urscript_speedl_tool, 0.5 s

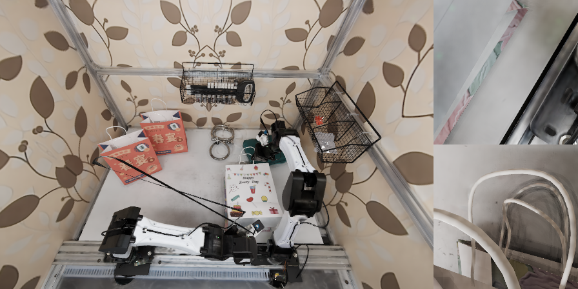R 186 725 506, -48 86 19, 88 48 5, 3. L 113 765 154, 51 81 31, 51 1 -86, 0. Camera 891, 0 77 63, 100 0 0

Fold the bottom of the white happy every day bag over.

speedl(in_tool([-0.010, 0.016, 0.031, 0.00, 0.03, 0.00]), a=5) # right
rq_move(255) # right
speedl(in_tool([0.031, -0.019, 0.022, 0.00, 0.00, 0.00]), a=5) # left
rq_move(255) # left
